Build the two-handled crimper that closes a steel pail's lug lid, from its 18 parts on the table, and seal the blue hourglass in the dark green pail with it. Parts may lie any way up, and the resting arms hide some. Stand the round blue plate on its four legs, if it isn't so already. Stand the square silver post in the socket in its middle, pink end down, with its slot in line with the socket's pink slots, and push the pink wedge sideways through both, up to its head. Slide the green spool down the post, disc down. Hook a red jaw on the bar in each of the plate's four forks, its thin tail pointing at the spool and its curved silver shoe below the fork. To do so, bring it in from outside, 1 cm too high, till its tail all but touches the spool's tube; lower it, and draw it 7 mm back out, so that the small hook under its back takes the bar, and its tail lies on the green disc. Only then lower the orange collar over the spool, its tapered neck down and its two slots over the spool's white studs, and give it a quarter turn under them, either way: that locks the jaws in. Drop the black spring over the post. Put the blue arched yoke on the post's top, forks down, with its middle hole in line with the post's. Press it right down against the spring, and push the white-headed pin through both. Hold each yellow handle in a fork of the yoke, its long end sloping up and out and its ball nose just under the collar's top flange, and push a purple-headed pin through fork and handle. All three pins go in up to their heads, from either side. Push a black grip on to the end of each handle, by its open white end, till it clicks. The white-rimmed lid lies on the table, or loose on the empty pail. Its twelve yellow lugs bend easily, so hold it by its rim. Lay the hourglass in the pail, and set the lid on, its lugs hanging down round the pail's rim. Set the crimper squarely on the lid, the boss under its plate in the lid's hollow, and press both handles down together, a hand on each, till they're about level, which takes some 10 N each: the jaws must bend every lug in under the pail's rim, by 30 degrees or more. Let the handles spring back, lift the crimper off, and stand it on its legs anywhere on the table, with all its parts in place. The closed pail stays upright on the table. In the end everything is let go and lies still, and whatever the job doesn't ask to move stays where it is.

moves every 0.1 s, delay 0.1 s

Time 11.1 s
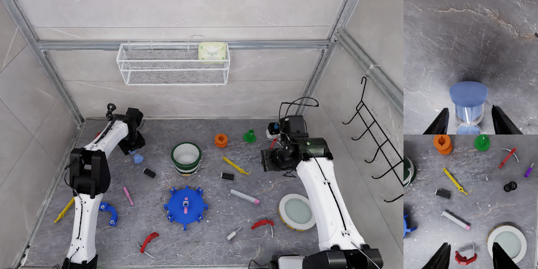C550 R561663360495589545599500511050 L421716411483596521580500560051

L498500501
hold
hold
hold
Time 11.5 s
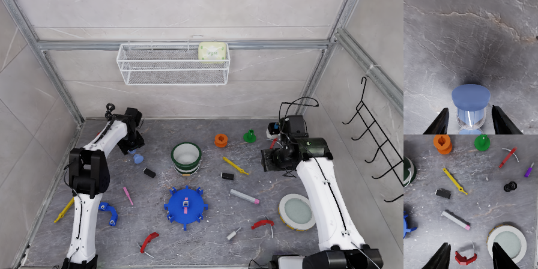C550 R561663360495589545599500511050 L420716411483596522580500560051

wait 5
L501501499501500500495
L501501499501500500495
L501499500501500500495
L501493503502500499495
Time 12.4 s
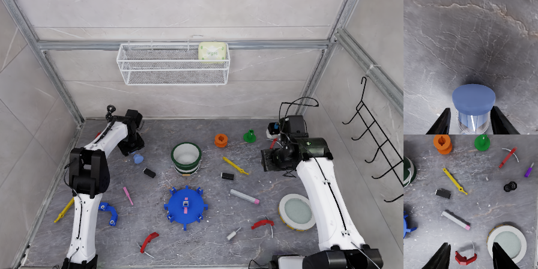C550 R561663360495589545599500511050 L420718410483597520580501560046

L501492504503500499495
L501492504503500499495
L501492503502500500495
L500492502502500500495
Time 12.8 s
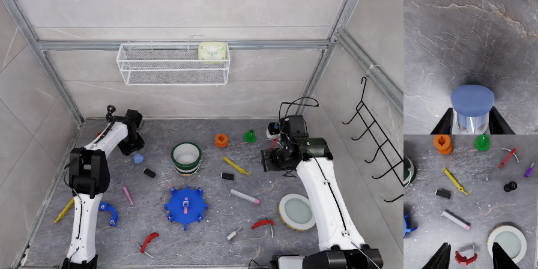C550 R561663360495589545599500511050 L420718410484596521580500560039

L500493502501500500495
L500493501501499500495
L500493501501500500495
L500494500501500500495
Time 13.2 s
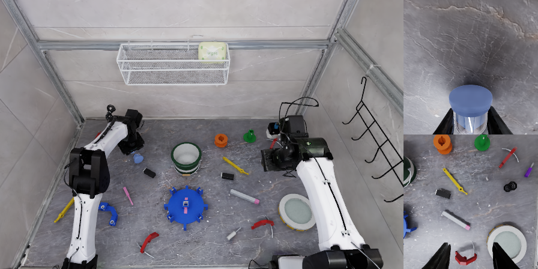C550 R561663360495589545599500511050 L420717411484596521580500560036

L500495500501500500507
L500495500
L500495500
L499495500
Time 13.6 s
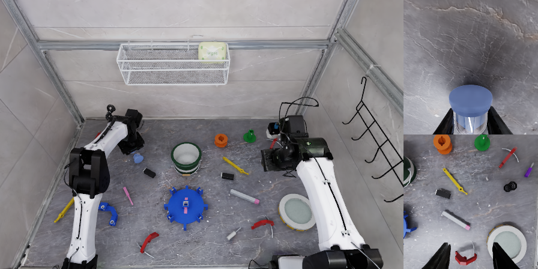C550 R561663360495589545599500511050 L420717411484596522580500560036

L500497500
L500499499
hold
L499503499
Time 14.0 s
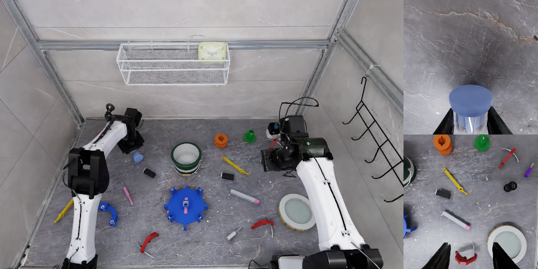C550 R561663360495589545599500511050 L420715411484596523580499560036

L499503499
L500503499
L500503499
L500503499
L499503499
L500502499
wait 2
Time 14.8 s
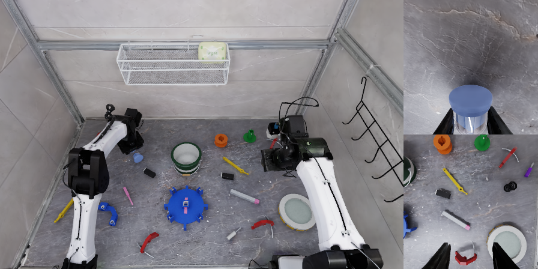C550 R561663360495589545599500511050 L420716411484596522580499560036

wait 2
L500485500
L501469500
L511452499502503501500
L520442498504505501500
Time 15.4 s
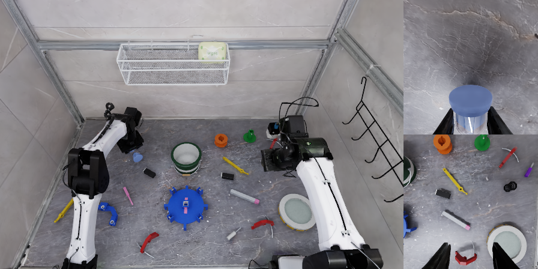C550 R561663360495589545599500511050 L420712411484596522580499560036

L532455491504509502500
L540467488505512503500
L543476488506513504500
L528487494504509503500
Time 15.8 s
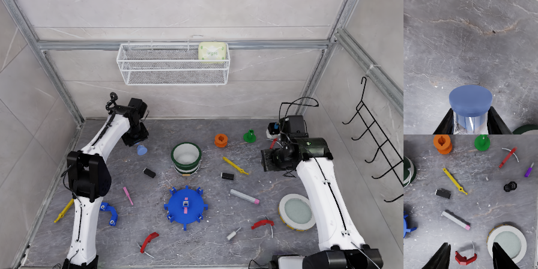C550 R561663360495589545599500511050 L431698409486595529585497552036

L526489499506509503500
L527488501508510503500
L533484499509511504500
L528482502509509503500
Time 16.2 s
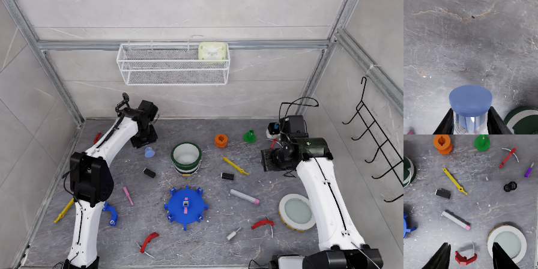C550 R561663360495589545599500511050 L439697407487594532590497544036

L533480503510510502500
L533482502510510503500
L535482500510511503500
L525485502509508503500
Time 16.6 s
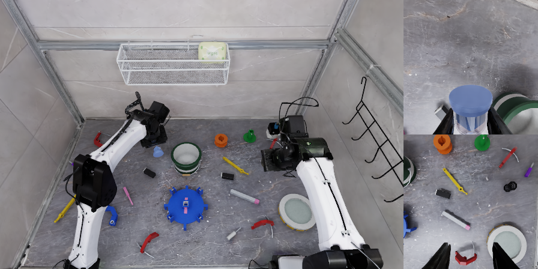C550 R561663360495589545599500511050 L452692405490591541595497532036

L530483501509509502500
L532482502510510502500
L537480501511512503500
L528482503510509502500
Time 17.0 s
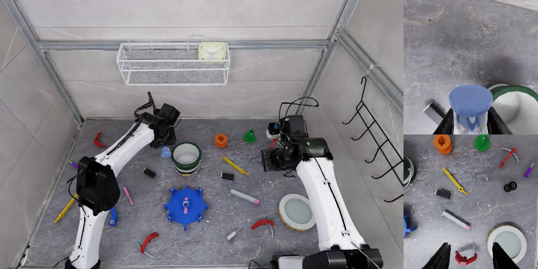C550 R561663360495589545599500511050 L462690403492588547598497521036

L532480502510510502500
L531479503510509502500
L531477503511509502500
L530476505511508501500
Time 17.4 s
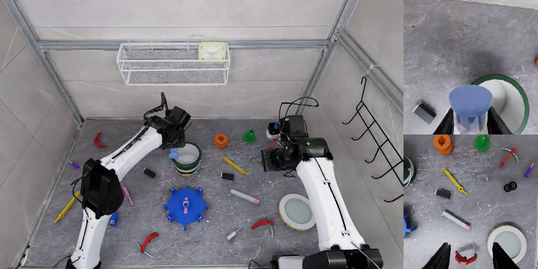C550 R561663360495589545599500511050 L472687401495586552599499510036

L526486506510507500500
L520494508509505500500
L514500509507504500500
L511503507506503500500
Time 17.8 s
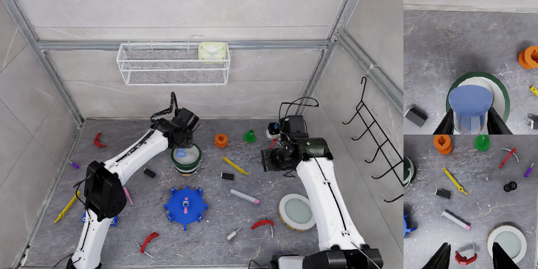C550 R561663360495589545599500511050 L480685400499582557600500502036

L510502507506502500500
L512502506506502500500
L512500506506502499500
L512500506506502499500
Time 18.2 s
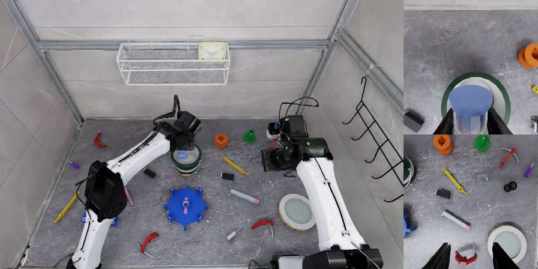C550 R561663360495589545599500511050 L482688401500581558600500500036

L509500506505502500500
L507497506505501499500
L506495506504501499500
L504496506504500499500
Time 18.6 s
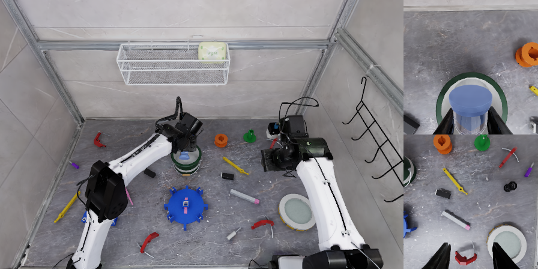C550 R561663360495589545599500511050 L483689401501581559600500498036

L504495506504500500500
L504495505504500500500
L503496505503500500500
L503497504
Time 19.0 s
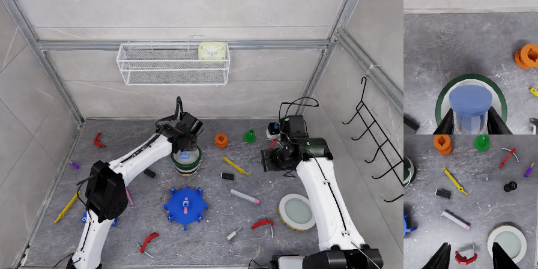C550 R561663360495589545599500511050 L484688401501580561600500498036

L502498503
L501499502
L501499502
L502499501
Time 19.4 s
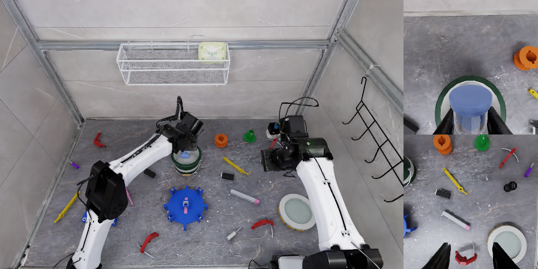C550 R561663360495589545599500511050 L484688402501579562600501498036

L501500501
L501502500
L500504499
L500504499
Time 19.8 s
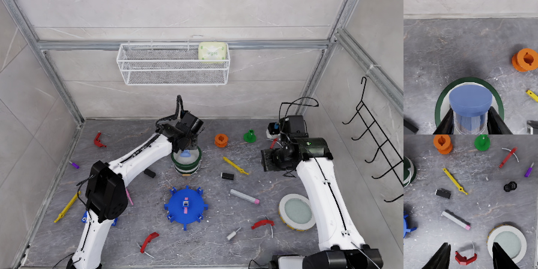C550 R561663360495589545599500511050 L485687402501578562600500498036

L500504499
L500504500
L499511500
L498518501500500500500
L498526501
L497532500
L498528502
L500527503
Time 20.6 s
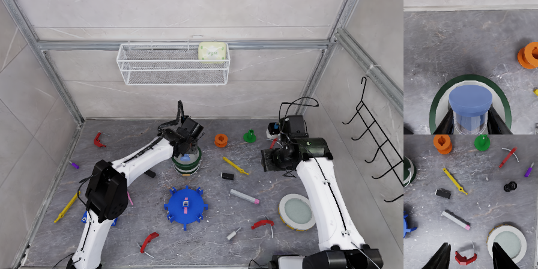C550 R561663360495589545599500511050 L484693402501579562600501498036

L500528503
L500528502
L499526502
L498525501
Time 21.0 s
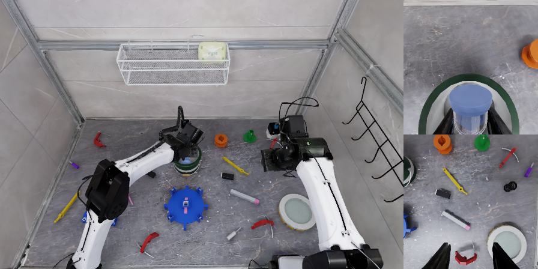C550 R561663360495589545599500511050 L485699402502578563600499498036

L498525501
L497524500
L497524500
L496523499
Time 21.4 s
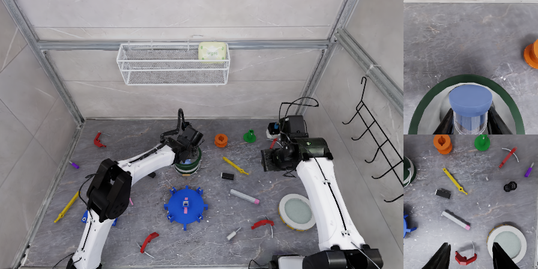C550 R561663360495589545599500511050 L485703403502577564600499498036

L496522499
L496523498
L496522498
L496520498
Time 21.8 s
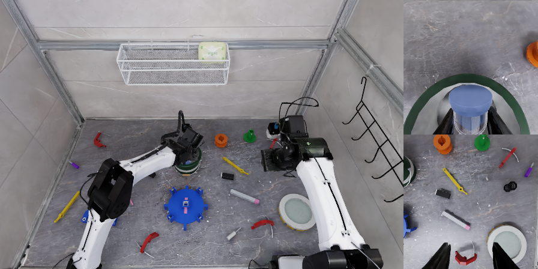C550 R561663360495589545599500511050 L485705403502577564600498498036

L496517498
L495516498
L495515498
L496513498
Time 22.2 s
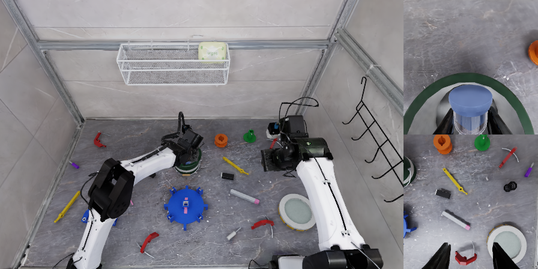C550 R561663360495589545599500511050 L485707403502577564600499498036

L498509498
L499504499
L499504498
L499504498
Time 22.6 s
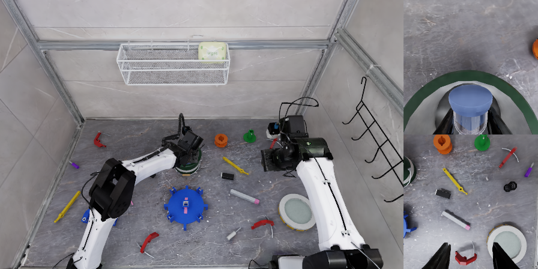C550 R561663360495589545599500511050 L485709403502577563600499498036

L499504498
L499504498
L499504498
L499504498
L499504498
L499504498
L499504498
R506513494500503500500 L499504498499500501514
R511525488501506499500 L499504498499500501508
R515532485501508499500 L499504497
R517531487503509500494 L499496496
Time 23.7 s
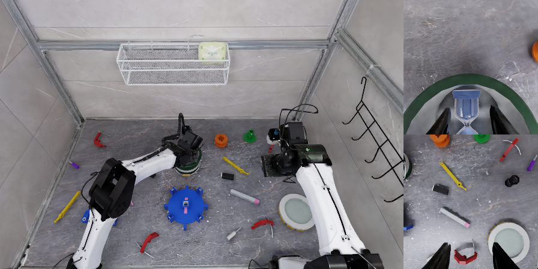C550 R562669356496590544600500509050 L485708403502576564600499498045

R518529492505510500494 L499486496
R518529493506509500500 L498478496
R517529493506509499500 L499468498
R518529493506509499500 L500459500
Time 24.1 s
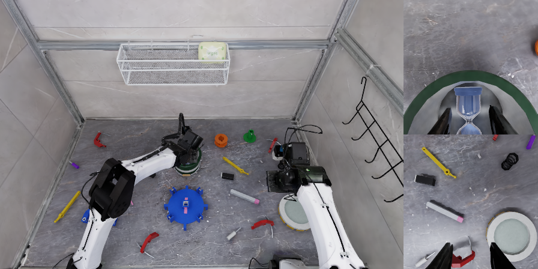C550 R567681349500590544600500500045 L484708402500579562600501498044

R517528494506509499500 L502452503503500497500
R518529493506510499493 L503447503505500496500
R519530493506510499493 L503442503505500496500
R519529493505509499500 L504437503506500495500
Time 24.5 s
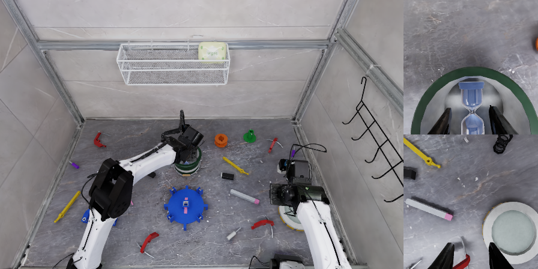C550 R572693343504589546600499492040 L483705400498581558600504497044

R519528493505509499500 L493434497507500492500
R518528493506508499500 L482438487506500490500
R517529493506508499500 L473439480506501488500
R512517498505505499500 L469437482507500486500
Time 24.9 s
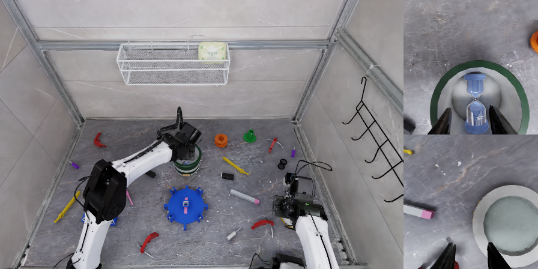C550 R578705338510588546598499481038 L480699396499583556600503496044

R507504505504502499500 L470439486508500485500
R503495510505500498500 L473443487509501485500
R502496508504499499500 L485451493509502487500
R501497505 L485453491509502487500
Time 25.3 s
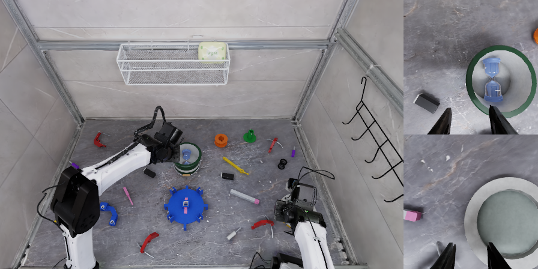C550 R580708337512587548597499477038 L468691388505584554600496498044

R501498503 L482452490509502486500
R501499502 L474452484508502486500
L481451492509501487500
L483450491510502487500
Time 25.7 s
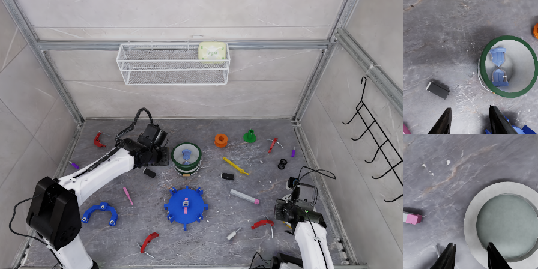C550 R580707338513586549597499478038 L460687381512584552599488498044

L482454487508503488500
L474457480507503488500
L480457487508502490500
L480457485508503490500
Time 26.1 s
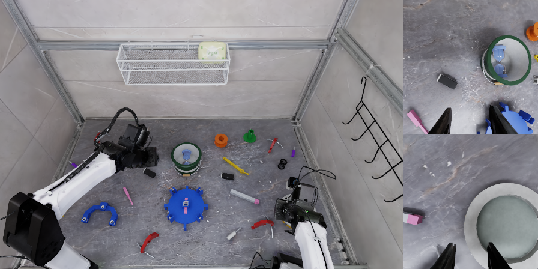C550 R580707338512586550598499478038 L452682376518583553598480497044

L479460482507503489500
L471462477505503489500
L479463482506503491500
L481462481507504491500
